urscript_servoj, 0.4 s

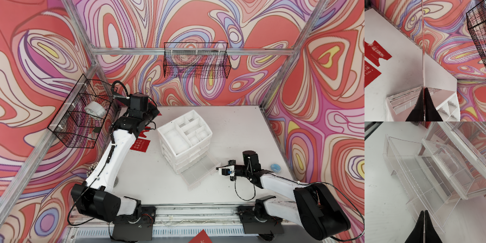R joints 14 69 13 9 -47 -71, 208 -126 64, 29 82 -49, 88 -3 48, 4. L joints -15 79 83 -39 -4 -52, 402 217 321, 81 -13 -56, 32 -71 63, 1. Camera -123 75 879, 63 -1 -77, -1 -100 0
servoj([0.2420, 1.2026, 0.2303, 0.1644, -0.8116, -1.2352]) # right
rq_move(243) # right
servoj([-0.2586, 1.3834, 1.4560, -0.6744, -0.0700, -0.8990]) # left
rq_move(253) # left

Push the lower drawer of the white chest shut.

servoj([0.3250, 1.4178, 0.3349, 0.3243, -0.7486, -1.1191]) # right
rq_move(242) # right
servoj([-0.1994, 1.5170, 1.4424, -0.5599, -0.0819, -0.9865]) # left
rq_move(255) # left
